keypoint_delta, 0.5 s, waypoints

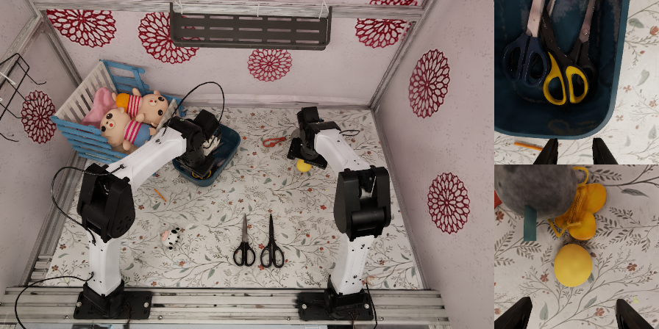R 222 832 551, 11 95 30, 94 0 -34, 79. L -133 810 490, 1 99 17, 85 8 -52, 29. Camera 918, 2 85 53, 100 -2 0

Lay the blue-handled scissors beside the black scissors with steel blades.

R500500500500500500500500500 L464510586499501474510502501
